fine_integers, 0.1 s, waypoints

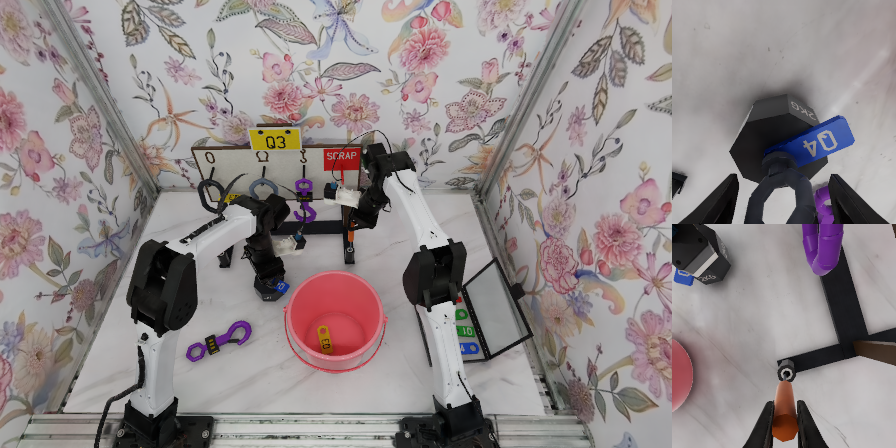R 462 -102 170, 8 42 -91, 97 -24 -3, 17. L 362 121 80, -3 0 -100, -84 -54 3, 67. Camera -130 -55 880, 64 0 -77, 0 -100 1
46168,-10195,16961,-22180,-17300,-4663,1662,36208,12090,8023,27396,-15041,-381,6741

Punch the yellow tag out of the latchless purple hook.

46217,-10181,16913,-22190,-17358,-4726,0,36466,12025,8176,30594,-6426,-380,6771
